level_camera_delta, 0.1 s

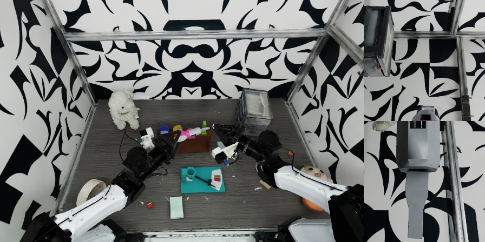R 132 613 460, -79 -2 61, 1 -100 -1, 16. L -15 615 422, 65 0 76, 0 -100 -1, 40. Camera 889, 0 78 63, 100 0 0

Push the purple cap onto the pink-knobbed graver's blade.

R497502499499499500484 L500500500500500500460
